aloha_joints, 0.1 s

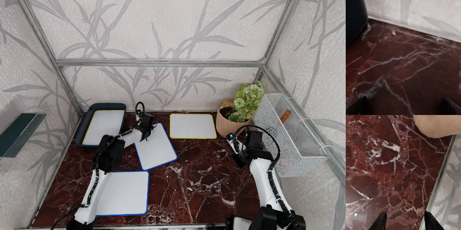R joints -14 70 53 -41 1 -44, 301 -385 151, 51 -15 -85, 38 -84 38, 44. L joints -23 148 112 -7 -36 -29, 617 144 14, 77 30 -56, 36 -93 1, 84. Camera -121 -34 888, 69 -3 -73, -2 -100 2
[-0.402, 2.586, 1.946, -0.116, -0.622, -0.514, 0.92, -0.250, 1.228, 0.932, -0.720, 0.017, -0.770, 0.49]

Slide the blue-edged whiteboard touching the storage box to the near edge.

[-0.411, 2.563, 1.921, -0.203, -0.597, -0.565, 0.93, -0.250, 1.228, 0.932, -0.720, 0.017, -0.770, 0.49]
